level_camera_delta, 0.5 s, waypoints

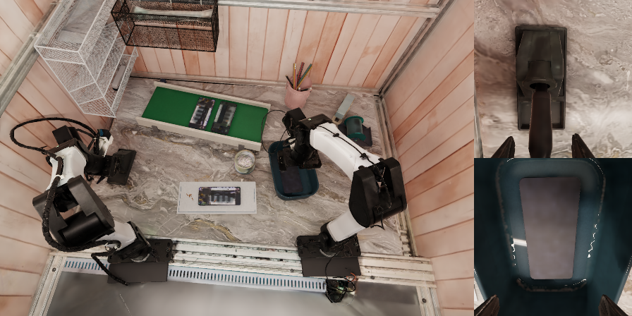R 203 844 403, 0 100 -1, 100 0 9, 86. L -436 854 406, 5 95 31, 99 -2 -12, 48. Camera 942, 0 89 46, 100 0 0

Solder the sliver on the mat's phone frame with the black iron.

R500500500500500500501 L499516512502501501499
